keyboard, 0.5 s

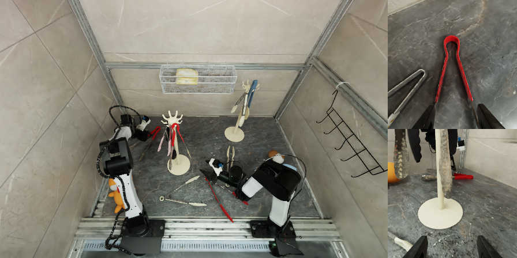R 65 782 391, -83 12 54, 54 -7 84, 58. L -303 818 638, 33 78 54, 86 -2 -50, 49. Camera 885, 1 77 64, 100 -1 0

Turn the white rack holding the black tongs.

R> a9 f26 w41 k4 q9 l3
